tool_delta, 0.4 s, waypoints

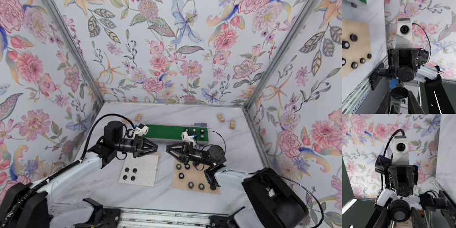R -8 569 288, -97 -14 19, -15 99 -4, 30. L -77 569 293, 98 18 -3, 18 -98 3, 24. Camera 809, -1 76 65, 100 1 0

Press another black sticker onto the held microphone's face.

R500501500499500500489 L498509499499499503496
